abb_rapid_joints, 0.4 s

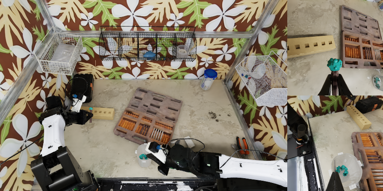R joints 76 63 41 -8 7 3, 103 37 193, 31 81 -50, 93 -36 0, 2. L joints 28 79 63 -50 42 29, 318 344 178, 55 -47 -69, -31 -88 35, 11. Camera -116 60 885, 63 0 -78, 0 -100 0
T_ROB_R: MoveAbsJ [75.8,62.6,40.6,-8.0,7.3,3.0], vmax, fine, tool0;
T_ROB_R: g_MoveTo 2.1;
T_ROB_L: MoveAbsJ [27.7,79.4,62.8,-49.6,41.8,29.2], vmax, fine, tool0;
T_ROB_L: g_MoveTo 10.5;

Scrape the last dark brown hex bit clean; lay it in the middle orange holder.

T_ROB_R: MoveAbsJ [75.8,62.6,40.6,-8.0,7.3,3.2], vmax, fine, tool0;
T_ROB_R: g_MoveTo 0.0;
T_ROB_L: MoveAbsJ [11.6,73.4,63.8,-80.8,43.9,26.2], vmax, fine, tool0;
T_ROB_L: g_MoveTo 0.0;
